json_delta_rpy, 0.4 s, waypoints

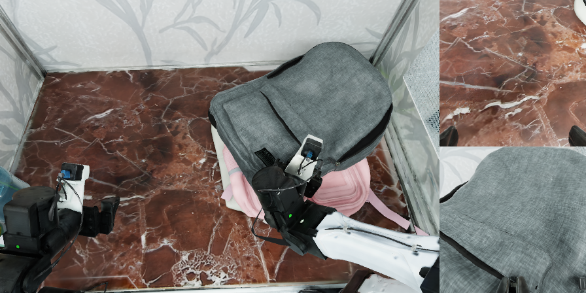R 311 -222 169, 86 -46 -20, -48 -87 -6, 9. L 229 255 146, 72 -17 -67, -21 -98 2, 93. Camera -7 -26 789, 48 0 -87, -4 -100 -2

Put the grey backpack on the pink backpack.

{"right": {"position": {"x": -5.6, "y": -2.6, "z": -23.2}, "rotation": {"roll": -1.5, "pitch": 3.5, "yaw": 0.5}, "grip": 0.00}, "left": {"position": {"x": -18.6, "y": 52.5, "z": 3.3}, "rotation": {"roll": -0.1, "pitch": -6.6, "yaw": 15.3}}}
